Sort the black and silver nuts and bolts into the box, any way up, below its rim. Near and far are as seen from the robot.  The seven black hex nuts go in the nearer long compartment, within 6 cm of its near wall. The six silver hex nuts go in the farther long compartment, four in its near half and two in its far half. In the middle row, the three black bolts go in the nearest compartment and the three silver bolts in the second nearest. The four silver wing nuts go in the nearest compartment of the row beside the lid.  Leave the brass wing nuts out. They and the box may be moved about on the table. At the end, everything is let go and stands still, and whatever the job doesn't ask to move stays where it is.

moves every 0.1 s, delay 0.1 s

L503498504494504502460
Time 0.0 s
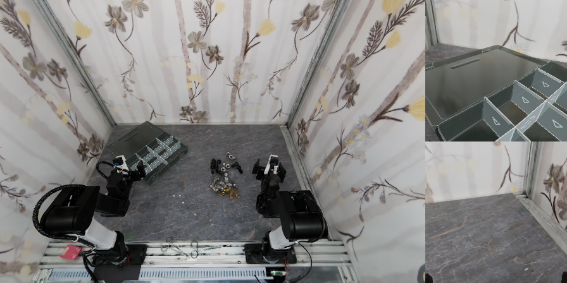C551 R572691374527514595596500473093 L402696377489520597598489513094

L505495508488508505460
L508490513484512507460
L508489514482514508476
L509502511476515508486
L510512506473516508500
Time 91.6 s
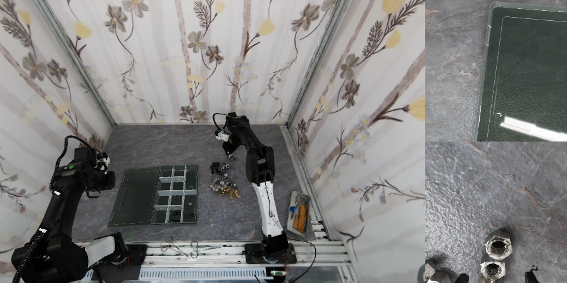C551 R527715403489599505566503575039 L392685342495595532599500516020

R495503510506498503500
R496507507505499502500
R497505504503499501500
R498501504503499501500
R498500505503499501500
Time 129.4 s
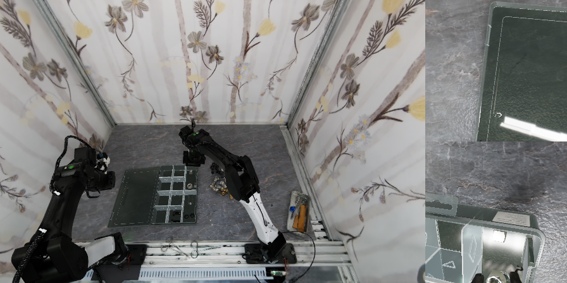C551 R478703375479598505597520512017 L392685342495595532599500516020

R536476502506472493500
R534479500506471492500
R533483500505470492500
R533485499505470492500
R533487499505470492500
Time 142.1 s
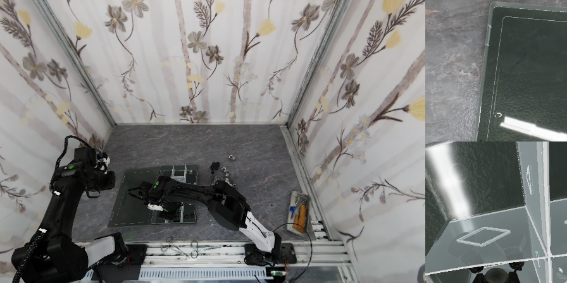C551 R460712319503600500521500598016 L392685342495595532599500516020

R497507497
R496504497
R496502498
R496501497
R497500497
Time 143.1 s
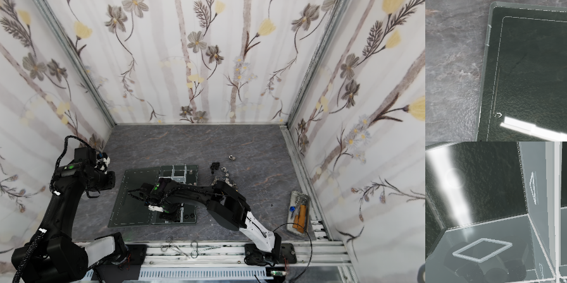C551 R459714318502600500521499598016 L392685342495595532599500516020

R499499499
hold
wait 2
R501499500500499500514
R501499500500499500505
hold
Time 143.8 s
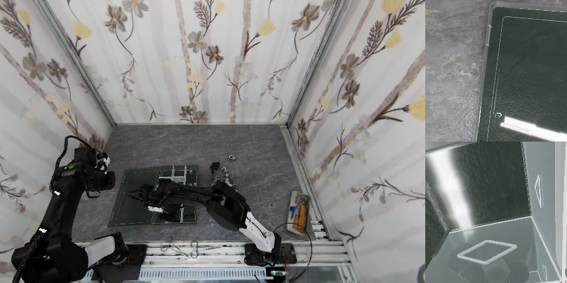C551 R459714318502600500520499598020 L392685342495595532599500516020

hold
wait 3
R500486500
R499474500
R499461501
R498452502
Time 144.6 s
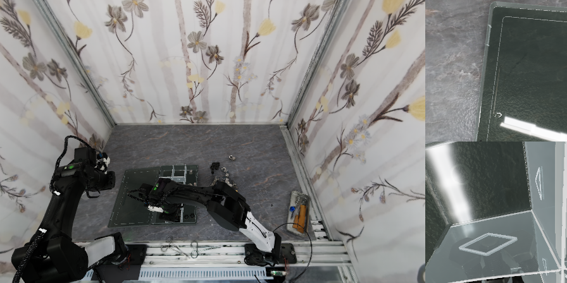C551 R459712318503600500520500598020 L392685342495595532599500516020

R509458508
R520466515499501498500
R530475522
R532478531500503499500
R533480534
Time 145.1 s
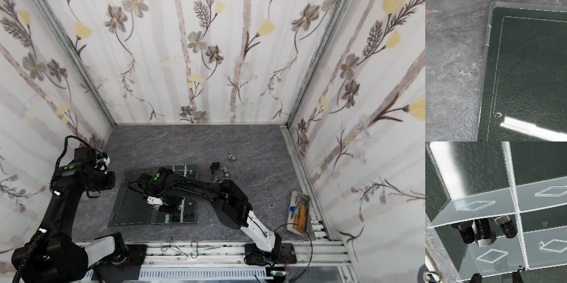C551 R464700324503600499522500598020 L392685342495595532599500516020

R533484532500502501500
R533489530
R531493530500501501500
R531495530500501501500
R529494532501501502500
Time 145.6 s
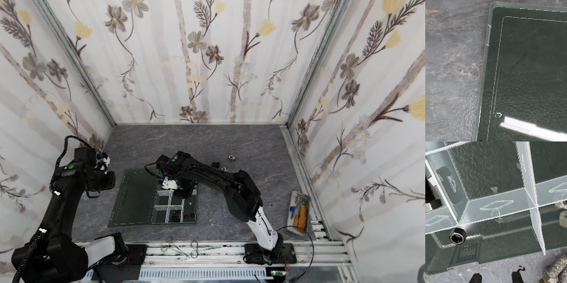C551 R478698337504600498527501596020 L392685342495595532599500516020

R527494533502501502500
R527495532502501502500
R527496532502502502500
R528497533502502502500
R529497533502502502500
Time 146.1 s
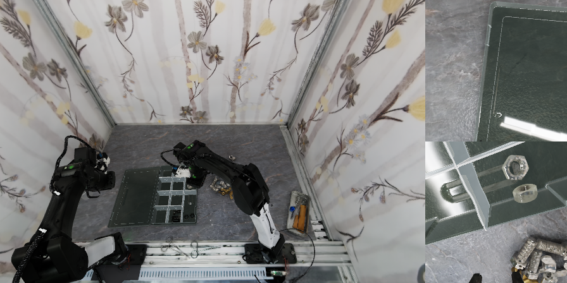C551 R489698350504600498531501595020 L392685342495595532599500516020

R529498533
R529499533502501502500
R528500532501501501500
R528502532501501501500
R527505533
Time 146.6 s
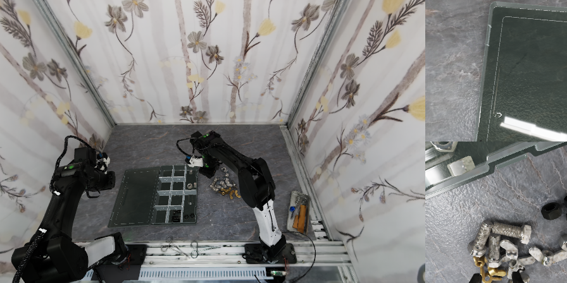C551 R502699362502600498536501593020 L392685342495595532599500516020

R526508535501501501500
R524510535
R516510526
R512510522500499500500
R511509520
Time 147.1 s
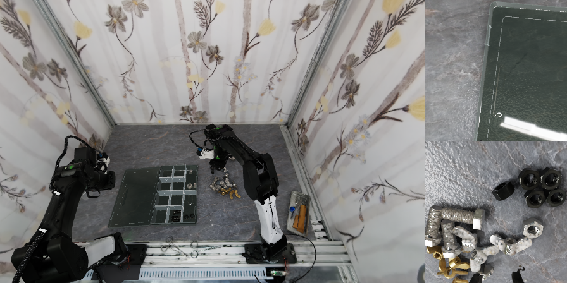C551 R512701372502600499539500592020 L392685342495595532599500516020

R511509520500500500500
R510508517
R509509515
R506510513
R505510513
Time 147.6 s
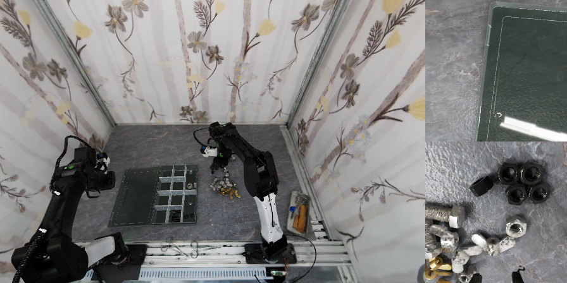C551 R516703376502600499538500592020 L392685342495595532599500516020

R505511513
R506510513500501500500
R506510512
R505509512
R503508510
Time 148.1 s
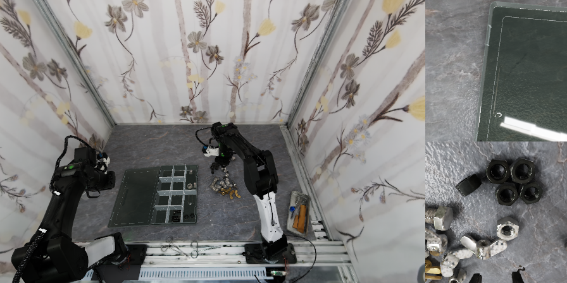C551 R517705378502600499539501592020 L392685342495595532599500516020

R502506508
R501505507
R501505507
R501505507
R501504507
R502504505
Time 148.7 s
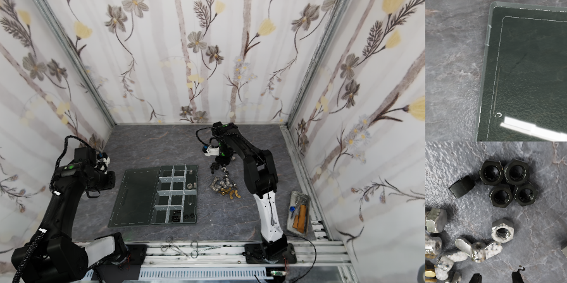C551 R518706380502600499539500592020 L392685342495595532599500516020

R502503502
hold
hold
hold
R498510501500501500517
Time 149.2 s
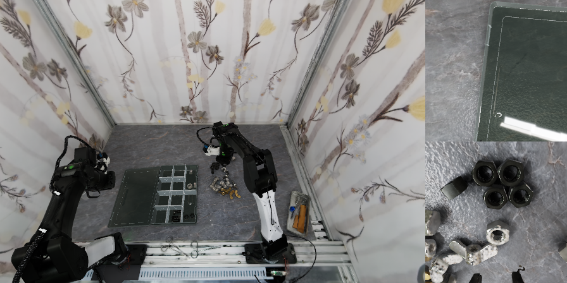C551 R518707380502600499539501592020 L392685342495595532599500516020

R497520502500502500517
R498520501500502500509
R499524498
R499523497
R498522498499503500500
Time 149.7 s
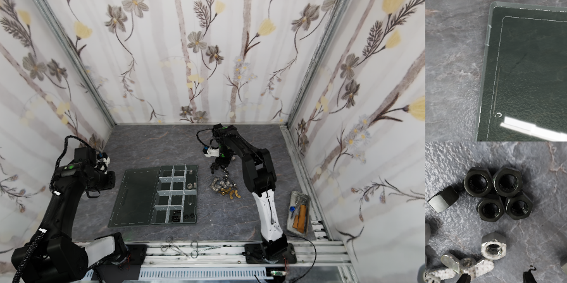C551 R518713382501600500539500592036 L392685342495595532599500516020

R498518498
R498516497
R499514496
R500515495
R499515495
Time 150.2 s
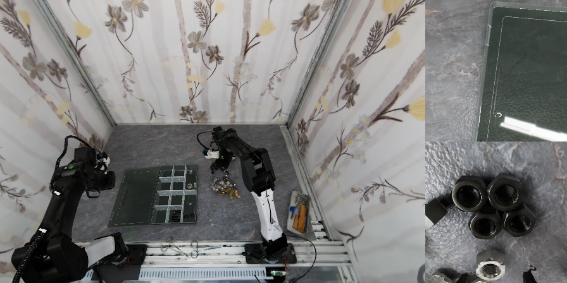C551 R518717382501600500540499592036 L392685342495595532599500516020

R500516494
R500516494
R500513494
R499509495
R499507495
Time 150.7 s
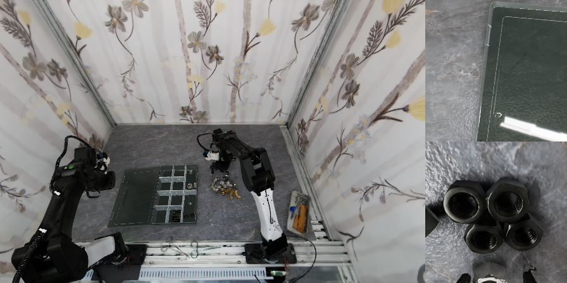C551 R518720382501600500540499592036 L392685342495595532599500516020

R500506494
R500506494
R500506493
R500505494
R500503495
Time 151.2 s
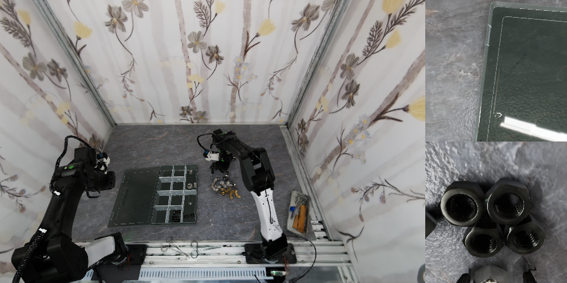C551 R518721382501600500541500591036 L392685342495595532599500516020

R499501498
hold
hold
hold
R500500500500500500463
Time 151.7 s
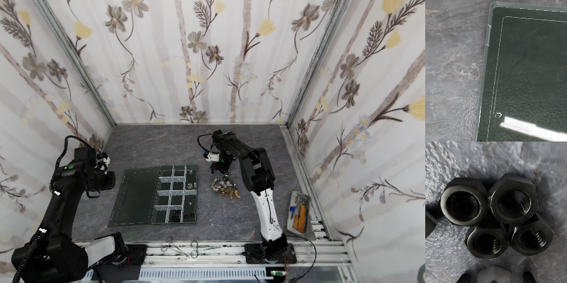C551 R518722381502600499542500591036 L392685342495595532599500516020

R500500500500500500463
R500500500500500500477
R500500500500500500478
R500500500500500500478
R500488500
R499476499
R495464497499499501490
R489454495500498502490
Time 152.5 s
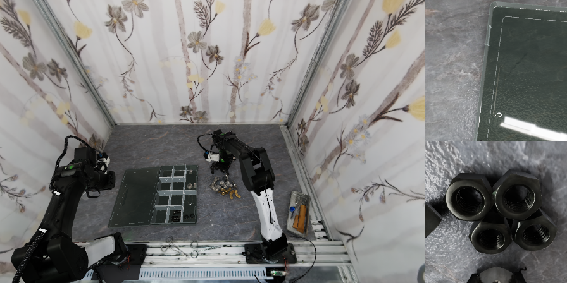C551 R518720381502600497542502591023 L392685342495595532599500516020

R482452489498496504490
R476453481495494505490
R470456475494492506490
R468461473493492507490
R467469469491491508490
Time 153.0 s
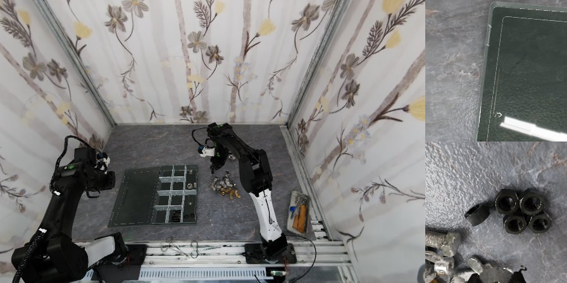C551 R508706377496600494536507593023 L392685342495595532599500516020

R467473469490491508490
R466479469490490509490
R465484469489490509490
R464488467489490509490
R463489468489490510490
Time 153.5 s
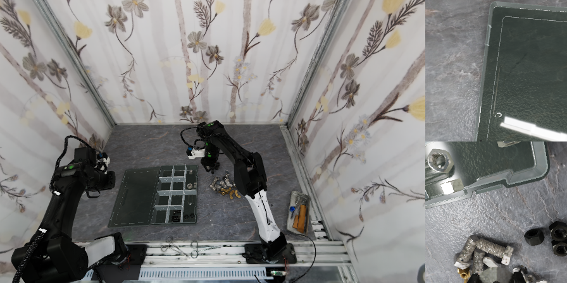C551 R494700367488598482525520595023 L392685342495595532599500516020

R462490468490490510490
R462491469491490510490
R462496470493491510490
R462499470493492510490
R468507476495494508490
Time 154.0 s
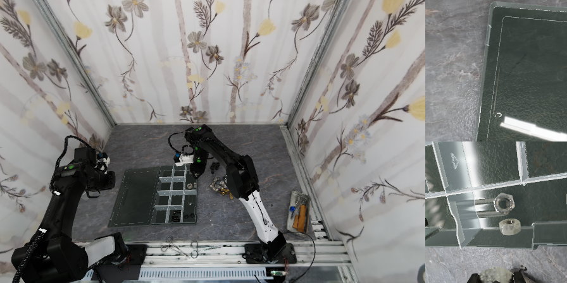C551 R480699356480594471512531594023 L392685342495595532599500516020

R474516482496496506490
R485525490497499504490
R491526497499500503490
R494523502
R493511504502500504490
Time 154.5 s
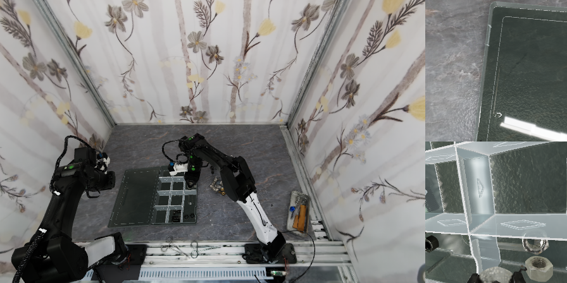C551 R475708351479592466508536593023 L392685342495595532599500516020

R492508503502500504490
R493508501
R493508500
R493507499
R493507498
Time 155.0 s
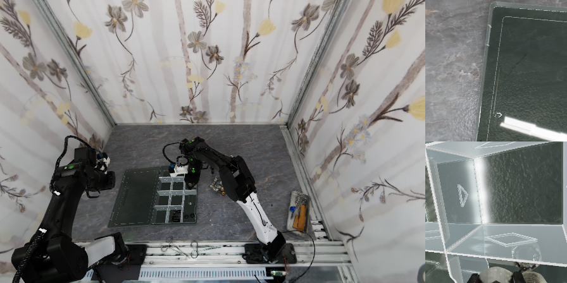C551 R474712352477592469508534594023 L392685342495595532599500516020

R493508497
R494509496
R494506497
R495503497
R495500497
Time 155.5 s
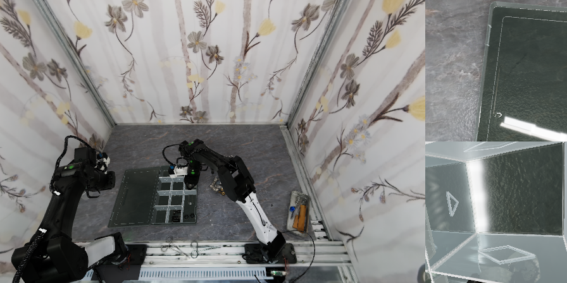C551 R473715352477592469508534594023 L392685342495595532599500516020

R496499497
R496499497
R497499496
R497499497
R498499498
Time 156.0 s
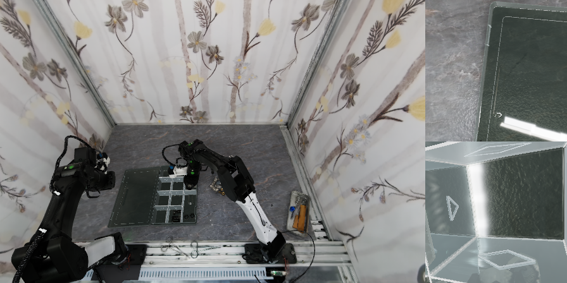C551 R472715352477592468507534594023 L392685342495595532599500516020

hold
hold
hold
R500500500500500500514
R500500500500500500505
hold
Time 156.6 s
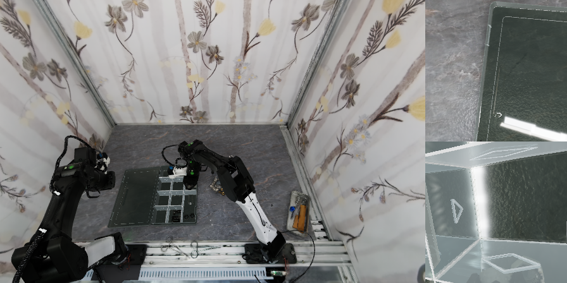C551 R472715351476592468507535593027 L392685342495595532599500516020

hold
hold
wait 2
R503488501
R506477502
R506464502
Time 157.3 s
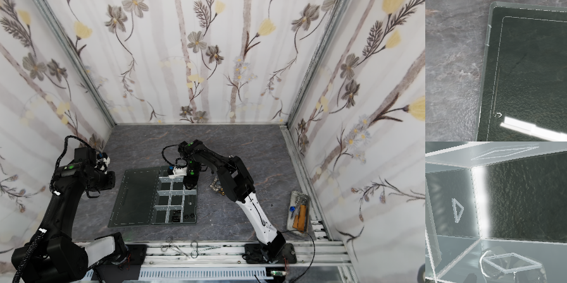C551 R472714351477591467507536593028 L392685342495595532599500516020

R505454502
R510454503500503498500
R517457503499506496500
R527468506498513492500
R534477509498519489500
